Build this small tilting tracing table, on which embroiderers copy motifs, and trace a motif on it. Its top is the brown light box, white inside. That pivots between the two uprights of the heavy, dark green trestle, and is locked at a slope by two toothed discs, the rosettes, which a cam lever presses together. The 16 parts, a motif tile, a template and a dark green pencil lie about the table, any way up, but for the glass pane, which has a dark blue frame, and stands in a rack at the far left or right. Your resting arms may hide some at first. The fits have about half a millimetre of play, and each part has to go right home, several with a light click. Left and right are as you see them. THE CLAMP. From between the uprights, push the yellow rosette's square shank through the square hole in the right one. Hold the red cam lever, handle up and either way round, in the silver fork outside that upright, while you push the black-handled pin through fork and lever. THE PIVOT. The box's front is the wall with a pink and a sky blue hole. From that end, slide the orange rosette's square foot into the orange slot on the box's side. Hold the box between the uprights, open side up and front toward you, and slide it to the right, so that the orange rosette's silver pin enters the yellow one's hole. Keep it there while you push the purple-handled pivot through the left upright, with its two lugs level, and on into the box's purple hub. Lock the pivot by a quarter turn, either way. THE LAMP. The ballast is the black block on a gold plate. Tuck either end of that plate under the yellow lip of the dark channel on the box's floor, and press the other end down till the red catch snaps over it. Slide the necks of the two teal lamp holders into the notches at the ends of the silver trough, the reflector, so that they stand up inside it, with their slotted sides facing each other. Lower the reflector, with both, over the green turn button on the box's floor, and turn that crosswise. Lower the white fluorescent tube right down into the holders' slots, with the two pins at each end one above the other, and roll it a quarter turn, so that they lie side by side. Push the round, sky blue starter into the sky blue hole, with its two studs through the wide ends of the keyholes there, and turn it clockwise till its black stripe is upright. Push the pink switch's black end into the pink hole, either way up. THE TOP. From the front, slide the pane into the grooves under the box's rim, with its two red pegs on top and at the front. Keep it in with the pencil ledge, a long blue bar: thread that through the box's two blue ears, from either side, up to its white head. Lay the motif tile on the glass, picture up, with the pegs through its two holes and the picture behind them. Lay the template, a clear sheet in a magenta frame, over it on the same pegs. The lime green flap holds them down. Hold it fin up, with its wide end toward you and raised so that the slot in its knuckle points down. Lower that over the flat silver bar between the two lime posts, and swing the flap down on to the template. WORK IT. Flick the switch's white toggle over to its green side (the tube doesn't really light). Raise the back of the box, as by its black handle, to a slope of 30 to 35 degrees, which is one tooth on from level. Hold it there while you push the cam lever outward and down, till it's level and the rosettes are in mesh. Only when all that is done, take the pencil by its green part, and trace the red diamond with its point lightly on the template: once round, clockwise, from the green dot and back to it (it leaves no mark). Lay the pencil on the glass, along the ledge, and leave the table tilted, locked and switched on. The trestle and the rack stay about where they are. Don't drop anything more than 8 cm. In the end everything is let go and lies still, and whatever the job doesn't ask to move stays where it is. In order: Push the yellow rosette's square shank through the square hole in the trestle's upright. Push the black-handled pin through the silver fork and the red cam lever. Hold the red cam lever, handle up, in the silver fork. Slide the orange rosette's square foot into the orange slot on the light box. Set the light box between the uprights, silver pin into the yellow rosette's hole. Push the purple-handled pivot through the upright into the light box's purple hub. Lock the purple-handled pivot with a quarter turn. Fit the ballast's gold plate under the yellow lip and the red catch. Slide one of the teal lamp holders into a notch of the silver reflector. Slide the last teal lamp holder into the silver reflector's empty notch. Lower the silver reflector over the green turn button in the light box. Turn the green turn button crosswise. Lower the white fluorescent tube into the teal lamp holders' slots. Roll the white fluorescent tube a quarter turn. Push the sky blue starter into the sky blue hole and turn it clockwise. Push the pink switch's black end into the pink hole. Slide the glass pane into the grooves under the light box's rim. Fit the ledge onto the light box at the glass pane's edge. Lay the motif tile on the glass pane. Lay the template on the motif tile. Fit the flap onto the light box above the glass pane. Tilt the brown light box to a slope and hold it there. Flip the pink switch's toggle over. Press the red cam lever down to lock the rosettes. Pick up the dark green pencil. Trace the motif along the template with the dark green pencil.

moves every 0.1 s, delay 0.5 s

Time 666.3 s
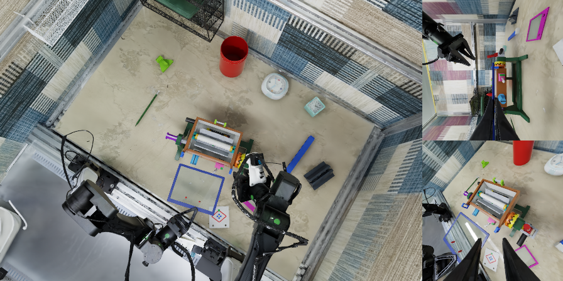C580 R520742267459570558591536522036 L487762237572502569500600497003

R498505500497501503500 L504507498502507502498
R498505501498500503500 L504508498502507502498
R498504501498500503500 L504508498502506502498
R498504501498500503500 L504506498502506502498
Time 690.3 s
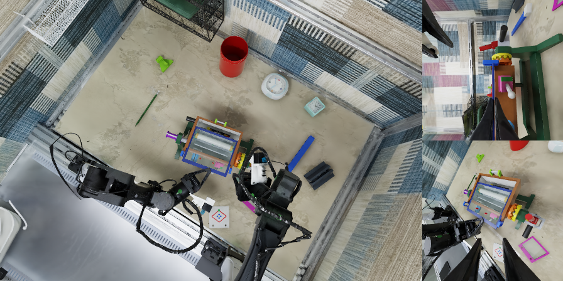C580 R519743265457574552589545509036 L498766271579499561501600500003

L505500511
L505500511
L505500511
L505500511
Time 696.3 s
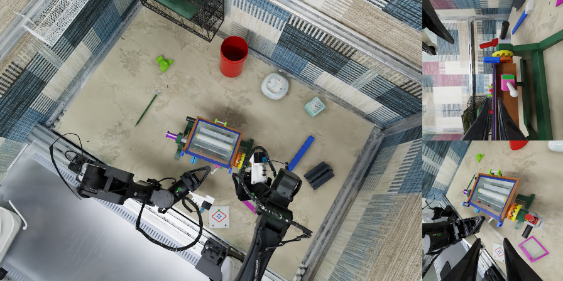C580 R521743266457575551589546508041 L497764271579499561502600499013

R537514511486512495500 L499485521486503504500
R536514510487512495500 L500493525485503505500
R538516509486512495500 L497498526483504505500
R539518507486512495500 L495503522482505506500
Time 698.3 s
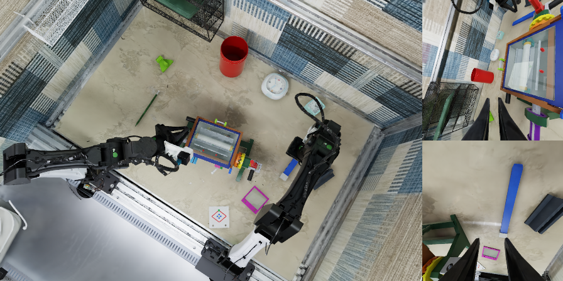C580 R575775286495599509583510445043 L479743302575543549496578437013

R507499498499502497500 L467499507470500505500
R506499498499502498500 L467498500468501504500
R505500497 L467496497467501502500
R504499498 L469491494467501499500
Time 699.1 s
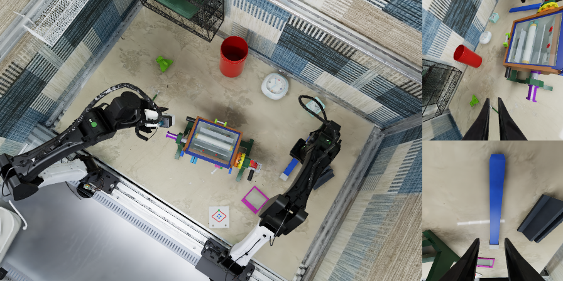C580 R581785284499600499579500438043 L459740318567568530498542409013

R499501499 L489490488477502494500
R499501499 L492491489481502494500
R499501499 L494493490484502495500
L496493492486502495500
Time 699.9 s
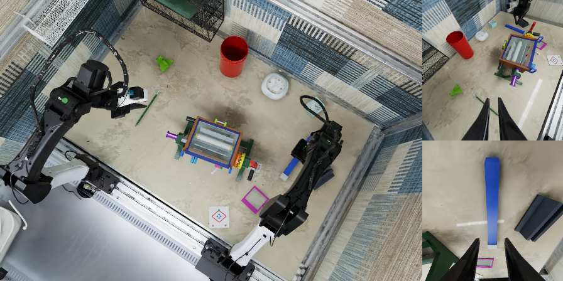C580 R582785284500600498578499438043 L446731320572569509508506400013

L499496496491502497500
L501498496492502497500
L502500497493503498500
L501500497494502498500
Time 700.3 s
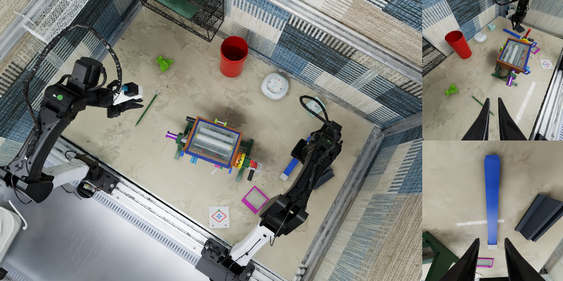C580 R582785283500600498578499438043 L444728320574567506509499400013

L501500498494502498500
L501499498495502498500
L502500498495502499500
L501499498497501499500
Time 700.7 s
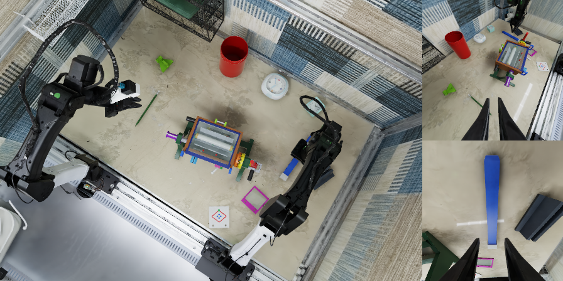C580 R582785283500600498578499438043 L443727319576565504509495401013

L500499498
hold
hold
hold
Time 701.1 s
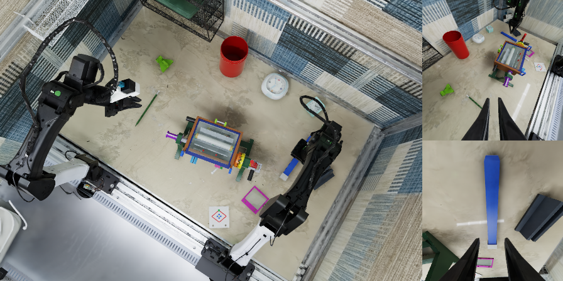C580 R582785283500600498578499438043 L443727319576565501508492401013

hold
hold
hold
hold
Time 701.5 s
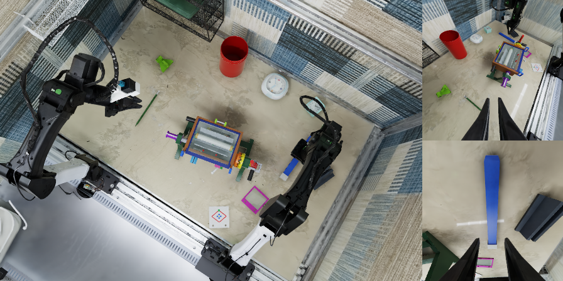C580 R582785283500600498578499438043 L444727319577564499507490401013

hold
R500511500
R500520499
R500525499
R500524499
R502518502
R502517503
R501512502
R501511501
R500512500
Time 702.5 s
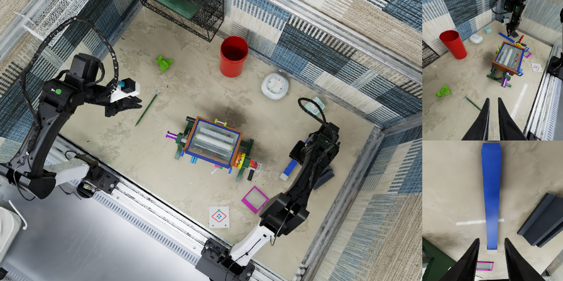C580 R581790282499600496578499438043 L444727319577564499507490401013

R499512500
R499513499
R499514499
R499514498
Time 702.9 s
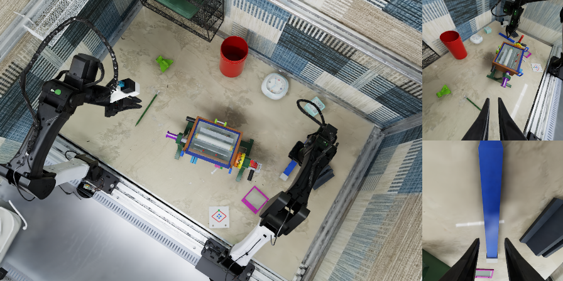C580 R582794283500600498578499438043 L444727319577564499507490401013

R499511499
R499508499
R499507498
R498507498
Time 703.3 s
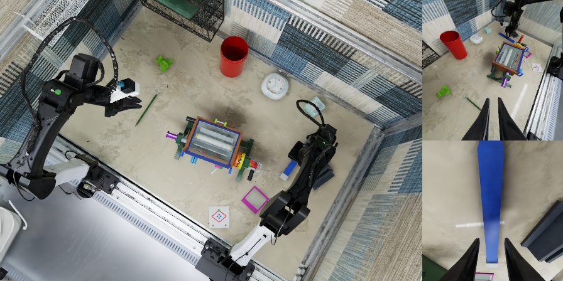C580 R582796283500600498578499438043 L444727319577564499507490401013

R498507498
R498505498
R499503499
hold
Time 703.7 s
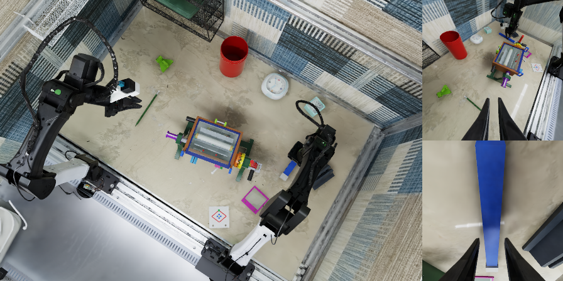C580 R582797283500600498578499438043 L444727319577564499507490401013

hold
hold
R500499500500500500460
R500499500500500500460
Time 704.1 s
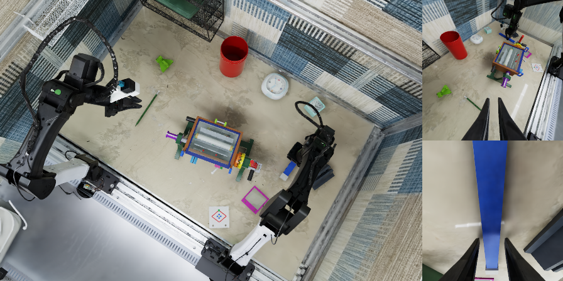C580 R582799283500600498578499438043 L444727319577564499507490401013

R500499500500500500479
R500499500500500500479
R500499500500500500479
hold
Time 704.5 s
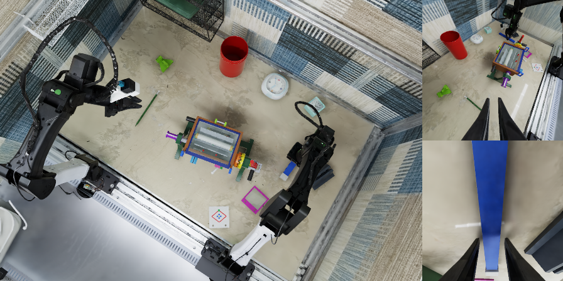C580 R582799283500600498578499438033 L444727319577564499507490401013

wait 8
R500488500 L510508500500500500522
R500477500 L520516501500500500522
R498463499501499499490 L519514501500500500513
R497453498503499498490 L513505502
R494447495503499498490 L506498505
R491438493506498496490 L503498504
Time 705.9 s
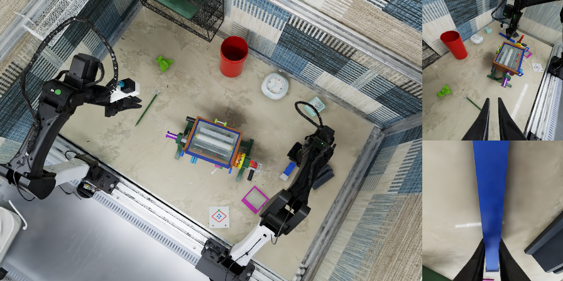C580 R582799283500600498578499438023 L444727319577564500508490401018

R489432492510497495490 L502499502
R486432489511496494490 L502500501
R487449490508496496490
R483458489509495496490
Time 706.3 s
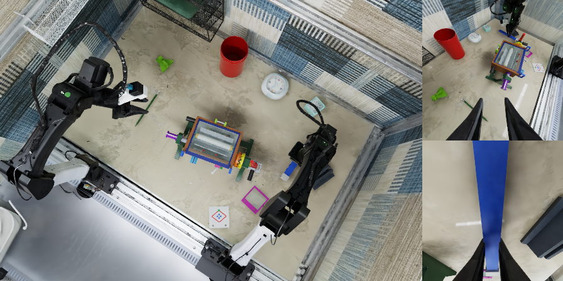C580 R581793281498600495578499438023 L448731319577564499507490401035

R479464487509494496490
R475460484512494495490
R484460494513495494490
R483459509520494492490
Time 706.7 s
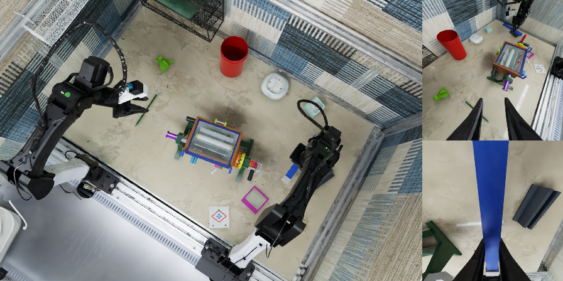C580 R579777279503600503579499438023 L448731319577564500508490401035

R479463521524494491490
R475467532526493491490
R477463544529494491490
R486465544527496492490
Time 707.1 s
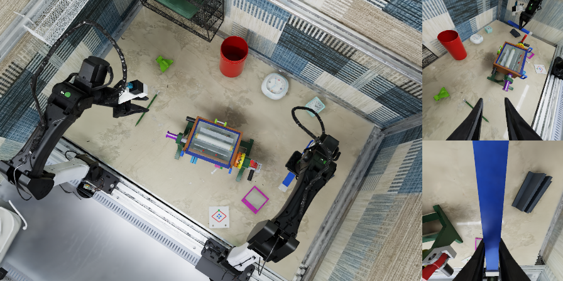C580 R572767271505600508581501441023 L448731319577564500508491401035

R488467545527498494490
R487467546526499495490
R485466546526498496490
R482461548528497497490
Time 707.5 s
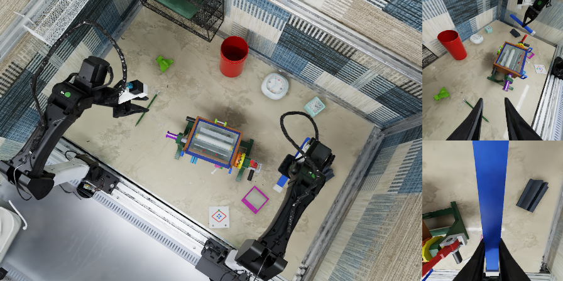C580 R565760275510596526584506447023 L448731319577564500508491401035

R481458548528497498490
R480455548529497498490
R477454548529497499490
R475453547529497500490
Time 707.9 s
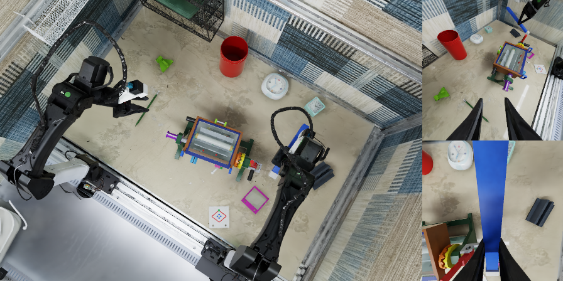C580 R561756287512590542586512450023 L448731319577564500508490401035

R474451546529497500490
R480455536525498500490
R477456534524498501490
R473457533524498502490
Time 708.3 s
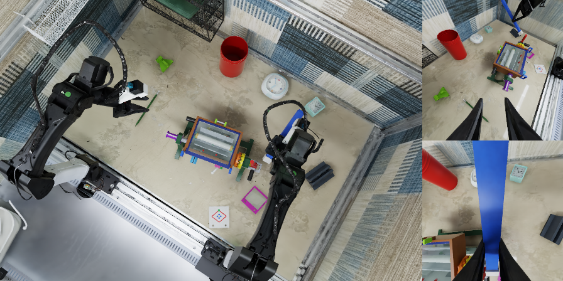C580 R556752297511582556587520454023 L448731319577564500508490401035

R466455536525498503490
R470458530523498503490
R470458529523499504490
R468460527523500505490
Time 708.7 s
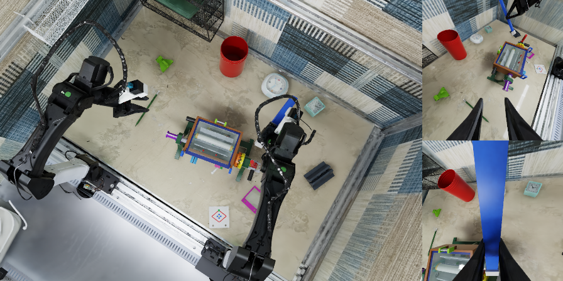C580 R549746309508571570587529461023 L448731319577564500508490401035

R462459529524500507490
R468461524522501505490
R468461522522502507490
R468463520521504508490
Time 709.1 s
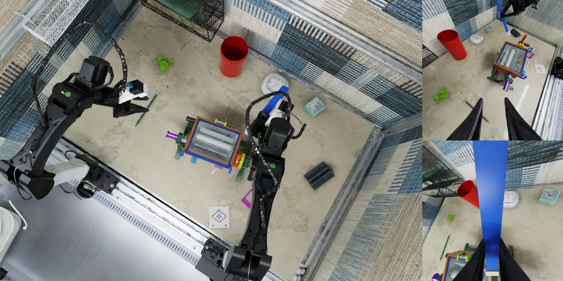C580 R540742316504562578587537466023 L448731319577564500508490401035

R461464520522504510490
R468465517520503508490
R468466514520504510490
R468468512519505512490
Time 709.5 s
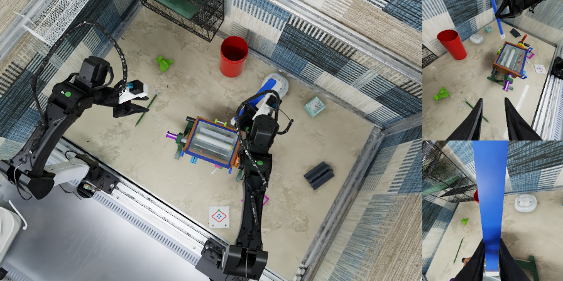C580 R529739322498553585584547473023 L448731319577564500508490401035

R460471511520505514490
R467471509518504512490
R468472506517505513490
R468473505517506515490
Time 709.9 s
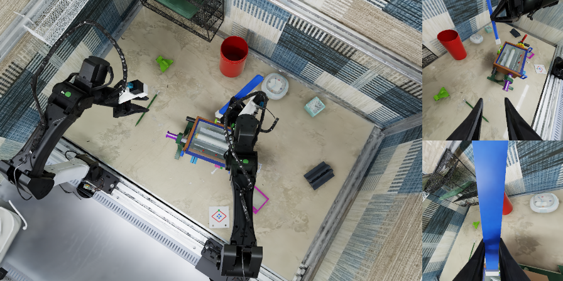C580 R517736327495544590579556477023 L448731319577564500508490401035

R463477503517507517490
R456479499517506520490
R460480497517506520490
R467480496516507520490
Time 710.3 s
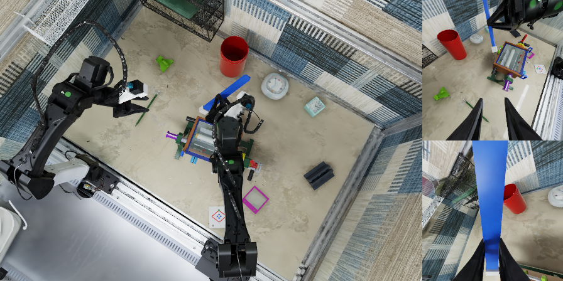C580 R504734329493535594571568481023 L448731319577564500508490401035

R480477498514506516490
R484477497513506515490
R487478496513506513490
R486481494512505512490
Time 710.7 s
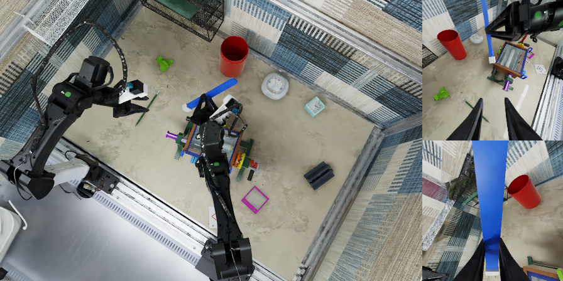C580 R490735327491527596560579483023 L448731319577564500508490401035

R485482494511504511490
R489481496510503510490
R491481497510503509490
R492483497510503508490
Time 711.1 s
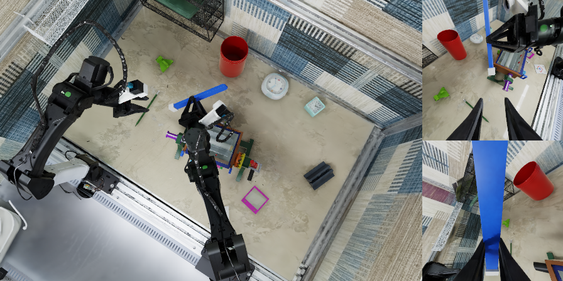C580 R483734326492521597549586485023 L448731319577564500508490401035

R491485496509503508490
R490486496508502508490
R492484497508502507490
R495484498508502506490
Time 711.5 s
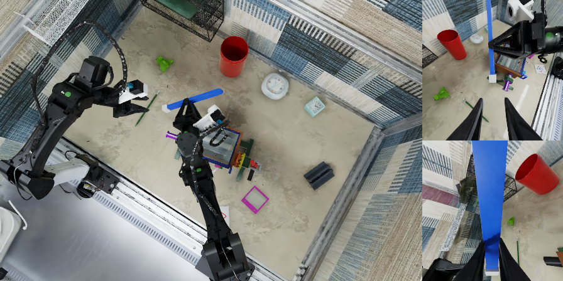C580 R479734325493518598542590487023 L448731319577564500508490401035

R497484498508502504490
R497485498507501503490
R497486499507501503490
R497485499507501503490
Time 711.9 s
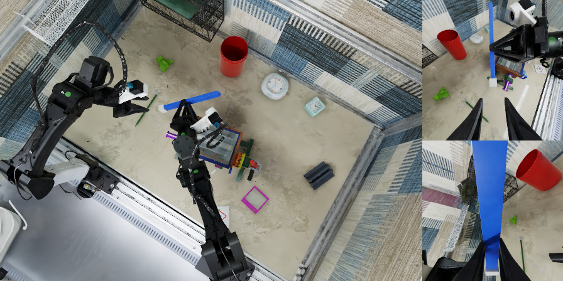C580 R477734324493517598538591487023 L448731319577564500508490401035

R497486499507500503490
R499489499505500502490
R500492500503500501490
R500494500
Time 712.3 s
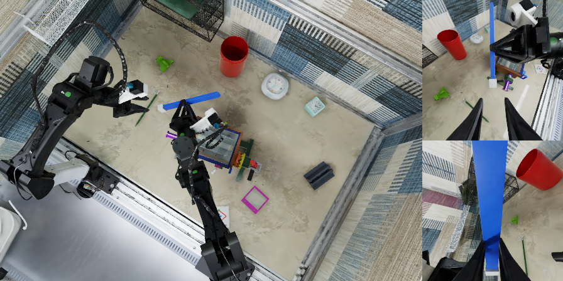C580 R477734324494516599537592488023 L448731319577564500508490401035

R500496500
R500497499
R500497500
R500497500
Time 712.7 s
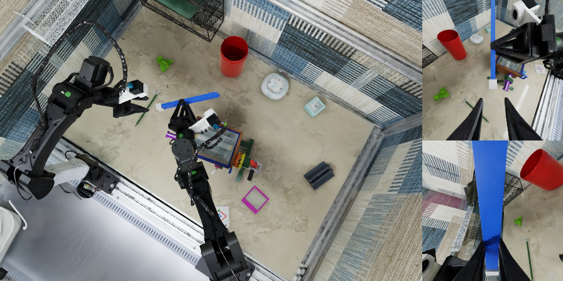C580 R476731323494511599535593492023 L448731319577564500508490401035

R500498499
R500498500
R500498500
R500498500
R500498500
R500498499
R500498500
R500498500
R500498499
R500498500
R500497500
R500497500
R500497500
R500496500
R500496500
R500496500 L506505500
R500497500 L512510501
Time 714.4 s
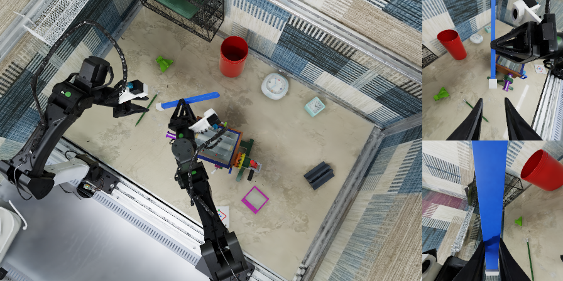C580 R476731323494511599535593492023 L448731319577564500508490401035

R500497500 L516514502499500500500
R500498500 L516515504
R500498499 L513512506
L511509506
L510507505
L509507505
L509508504
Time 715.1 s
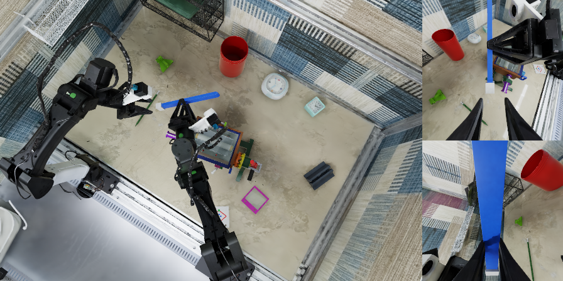C580 R476731324494511599535593492023 L451734318577564498506489401035

L508508504
L509509504
L507507504
L504505504
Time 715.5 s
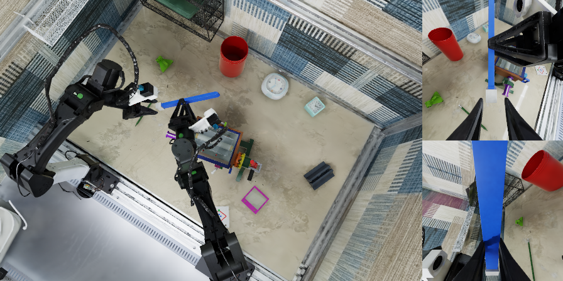C580 R476730323494510599535594493023 L455736319577564498506489401035

L502503504
L501502503
L501503503
L501503503
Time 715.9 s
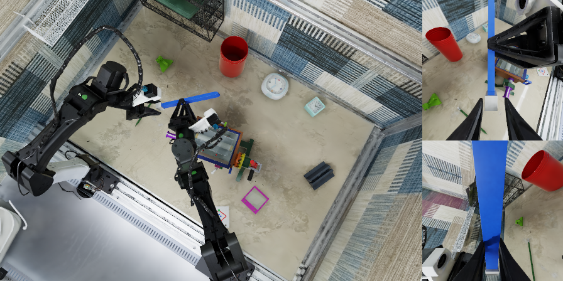C580 R476730323494510599535594493023 L457738319577564498507489401035

L501502502
L501501502
hold
hold
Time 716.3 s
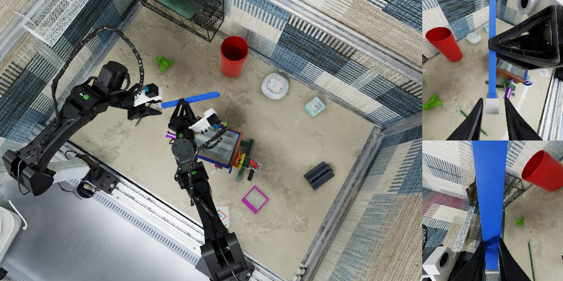C580 R476730323494510599535593493023 L457738319577564498507489401035

hold
L500501499500501499465
L500501499500501499465
L500500500500501499485
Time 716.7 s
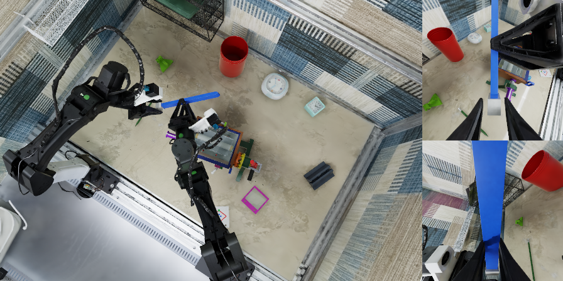C580 R476730323494510599535593493023 L458739320577564499508490401035

L500499499500501500485
L500499499500501500485
hold
hold
